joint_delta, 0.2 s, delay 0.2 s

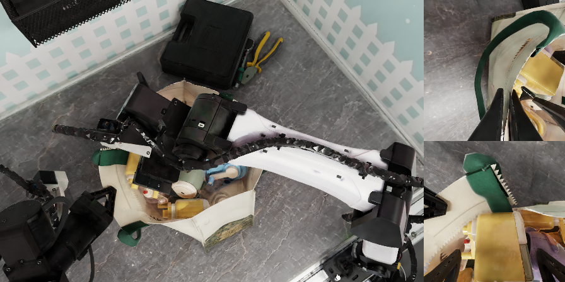R joints 35 115 111 -58 -7 -10, 385 -3 197, 29 36 -88, 74 -68 -4, 86. L joints -20 87 61 -17 27 -42, 370 94 186, 47 -63 -62, -1 -71 71, 5. Camera 160 1 820, 29 -18 -94, -53 -85 0

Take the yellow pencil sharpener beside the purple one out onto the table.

R500518493508503499493 L500500500500500500495
